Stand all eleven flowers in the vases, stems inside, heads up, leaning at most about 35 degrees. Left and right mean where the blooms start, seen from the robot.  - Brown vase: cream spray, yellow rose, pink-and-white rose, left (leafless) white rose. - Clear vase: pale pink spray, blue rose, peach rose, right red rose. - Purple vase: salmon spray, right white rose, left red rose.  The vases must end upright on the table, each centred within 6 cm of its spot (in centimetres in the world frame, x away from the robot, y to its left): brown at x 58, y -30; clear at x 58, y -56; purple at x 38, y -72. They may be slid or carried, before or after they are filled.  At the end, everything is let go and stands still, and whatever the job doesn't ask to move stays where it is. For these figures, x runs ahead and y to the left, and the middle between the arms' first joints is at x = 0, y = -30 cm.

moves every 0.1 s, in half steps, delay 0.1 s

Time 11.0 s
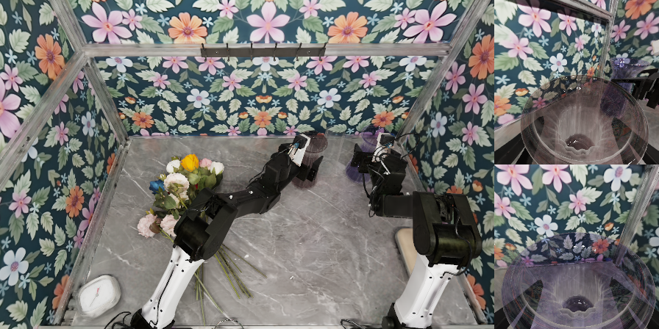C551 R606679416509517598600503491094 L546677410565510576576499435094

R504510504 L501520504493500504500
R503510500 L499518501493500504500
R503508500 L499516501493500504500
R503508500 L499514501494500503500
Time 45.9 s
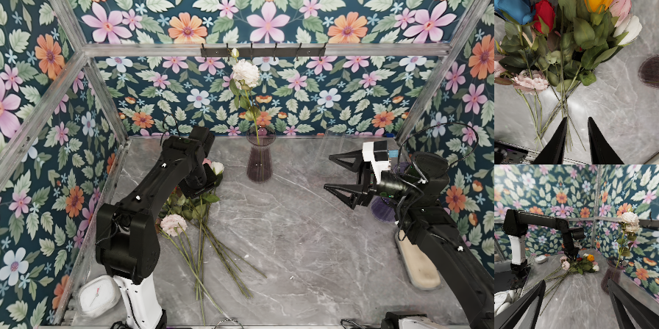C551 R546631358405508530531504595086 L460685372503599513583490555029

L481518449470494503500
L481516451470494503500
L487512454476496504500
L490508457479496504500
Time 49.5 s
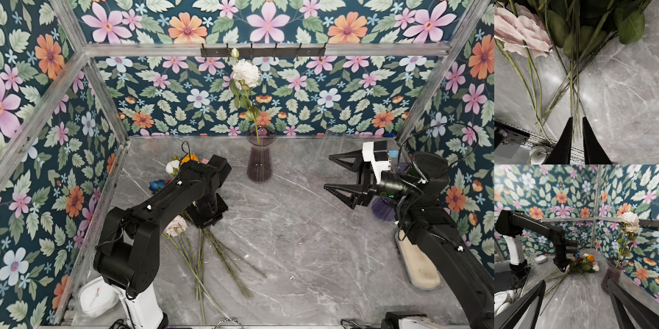C551 R546631358405508530531504595086 L467700352500600496582502558014

L503552497507494499500
L503536503507496499500
L501532504506496500500
L500532500
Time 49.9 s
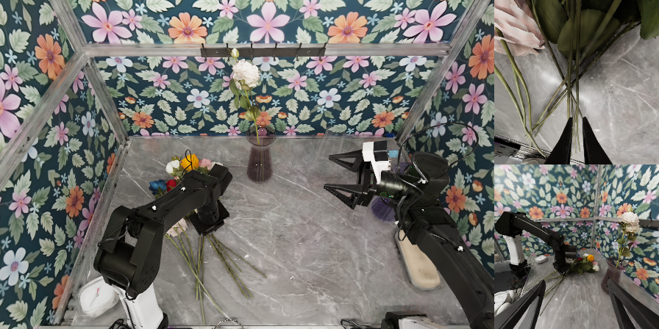C551 R546631358405508530531504595086 L468706352501600499581499559014

L497536494
L495530489
L495528489
L495526489
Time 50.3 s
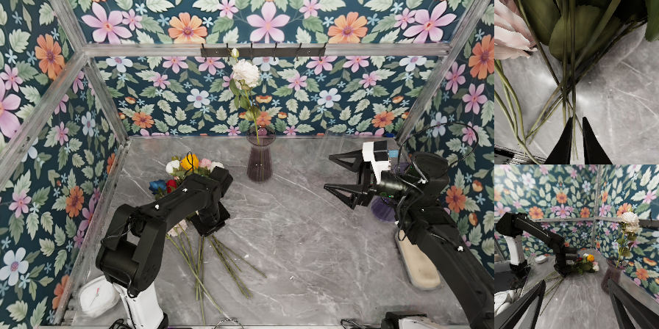C551 R546631358405508530531504595086 L468709353502600501580498560014

L495530489
L493532487
L493528487
L493522487
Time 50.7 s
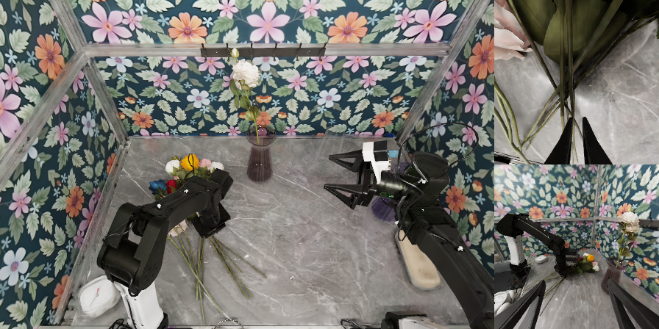C551 R546631358405508530531504595086 L468712353502600501580498560014

L495516489
L493514487
L493514487
L493514487
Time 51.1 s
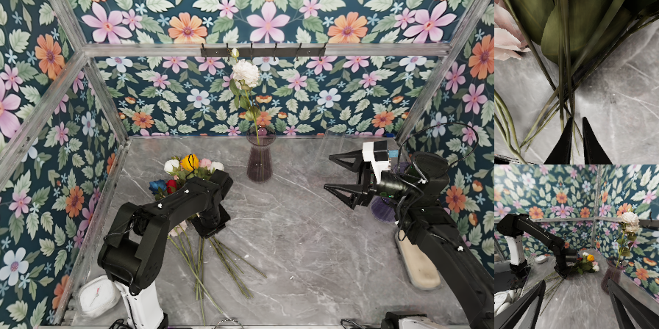C551 R546631358405508530531504595086 L468712353502600501580498560014

L493512487
L493510490
L495508491
hold
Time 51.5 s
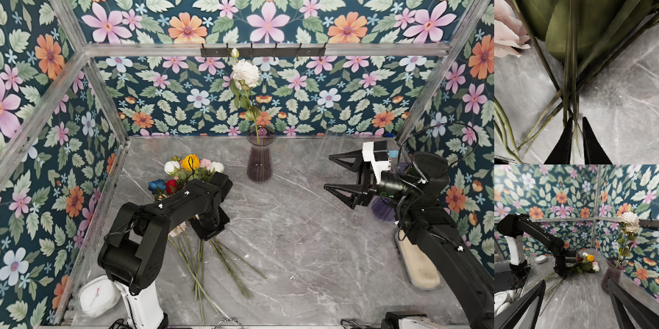C551 R546631358405508530531504595086 L467714351501600499579499561014

hold
hold
hold
hold
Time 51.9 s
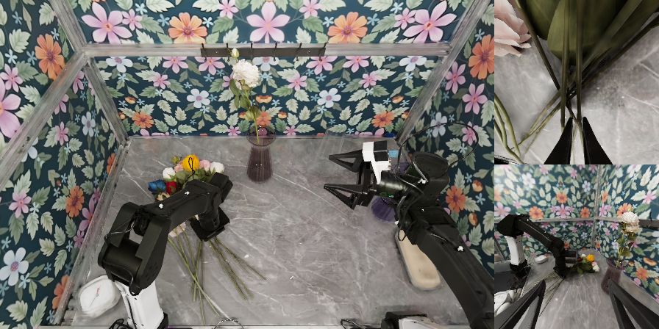C551 R546631358405508530531504595086 L467714351501600500579500561014

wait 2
L500498500500502500495
L500498500500502500495
L501498501501502499493
L503498503501502499495
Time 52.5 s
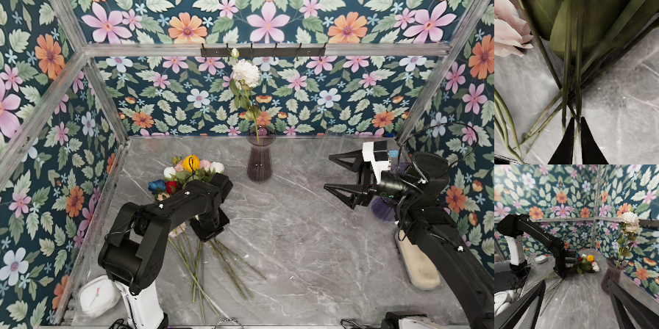C551 R546631358405508530531504595086 L467714351500600499579501561005

L504498502500502497495
L504498502
L504498502
L504498502
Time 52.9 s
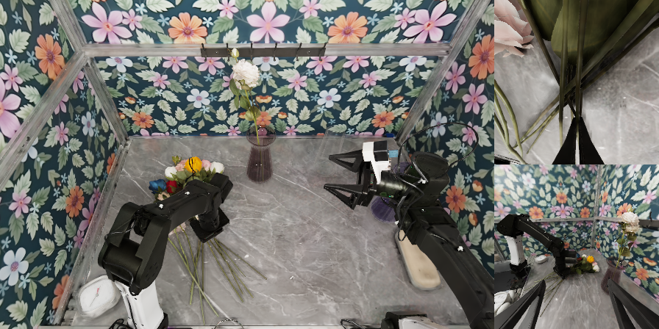C551 R546631358405508530531504595086 L467714351500600499579501561004

L504498502500500497504
L504498502
L504498502
L503498503
L503498503
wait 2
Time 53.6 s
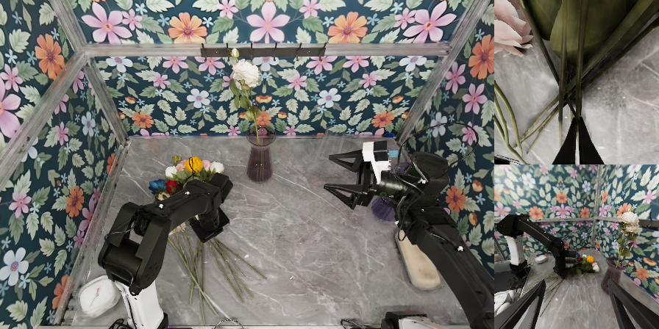C551 R546631358405508530531504595086 L467714351500600499579500561004

hold
hold
hold
hold
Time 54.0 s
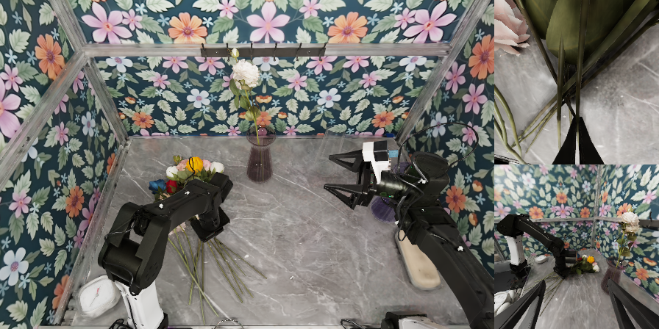C551 R546631358405508530531504595086 L467714351501600499580499560004

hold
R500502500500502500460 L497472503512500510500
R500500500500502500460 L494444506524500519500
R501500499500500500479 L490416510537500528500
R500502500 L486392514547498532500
